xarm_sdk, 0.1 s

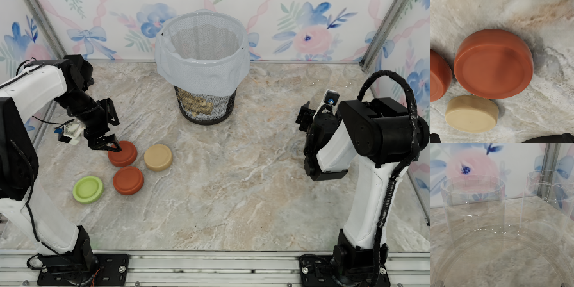R 453 -333 72, 93 -35 -12, -35 -94 1, 84. L 332 277 91, 7 -30 -95, 97 26 -1, 93. Camera -121 -1 714, 56 0 -83, 1 -100 0
right.set_servo_cartesian([453.3, -332.6, 72.0, 174.7, -83.1, -15.1])
right.set_gripper_position(765)
left.set_servo_cartesian([331.8, 276.9, 90.5, -179.3, 17.9, 105.0])
left.set_gripper_position(845)

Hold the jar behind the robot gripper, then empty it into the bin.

right.set_servo_cartesian([447.3, -332.5, 63.1, 181.0, -83.8, -21.0])
right.set_gripper_position(616)
left.set_servo_cartesian([331.8, 276.9, 90.5, -179.3, 17.9, 105.1])
left.set_gripper_position(850)
